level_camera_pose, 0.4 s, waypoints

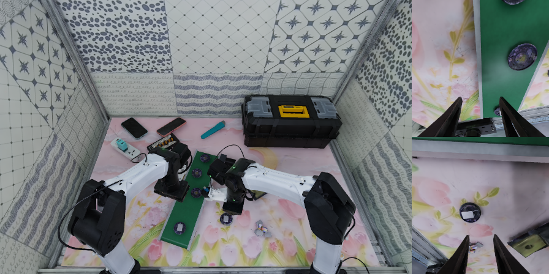R 101 823 339, 2 100 -1, 26 1 96, 37. L -117 802 374, -1 100 -1, 94 0 -34, 60. Camera 887, 0 77 64, 100 0 0
R525706335502600499526501596037 L471701343499600499594500466060

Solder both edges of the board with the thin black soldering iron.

R540687353497600505569498573038 L471700343499600499594500466059
